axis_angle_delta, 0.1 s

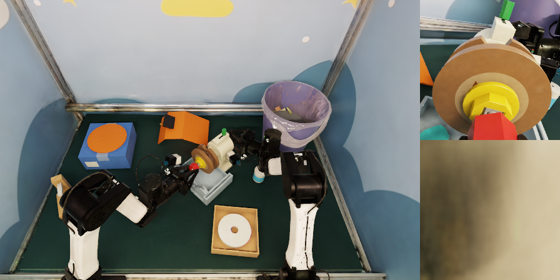R 532 -154 110, 61 78 -15, 10 11 99, 53. L 370 8 110, 71 -70 -7, -65 -70 30, 35. Camera -133 -43 882, 64 -2 -76, 0 -100 2

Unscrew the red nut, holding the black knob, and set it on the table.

right position: -0.1 0.0 -0.2; rotation: -0.09 0.93 0.35 0.5; gripper: 1.2
left position: 0.1 0.1 0.1; rotation: -0.72 0.69 0.05 32.5; gripper: 0.0
